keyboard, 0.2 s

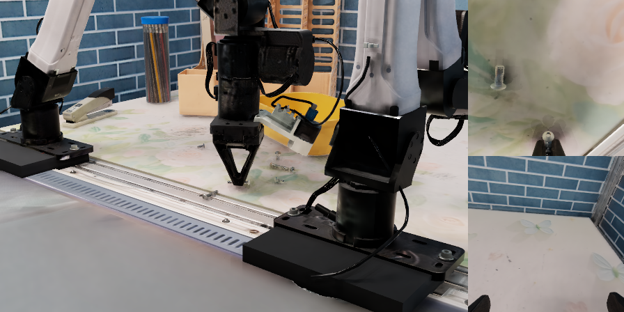R 392 174 849, 70 19 69, 71 -15 -68, 94. L 6 278 800, 0 100 0, -15 0 -99, 3. Camera 296, 0 30 96, 100 0 0

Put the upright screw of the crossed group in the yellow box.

L> d1 r23 w7 x3
